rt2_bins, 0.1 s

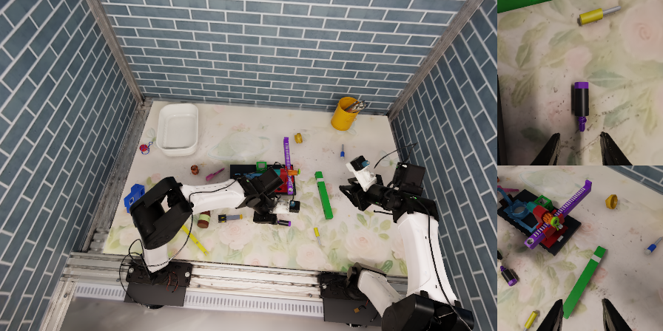R 273 -265 188, 57 47 -68, 66 -75 2, 37. L 202 -53 57, -4 -49 -87, -100 8 0, 40. Camera -107 35 911, 51 2 -86, 7 -100 2

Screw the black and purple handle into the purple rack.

0 128 128 128 128 129 128 151 128 128 128 128 128 128 144
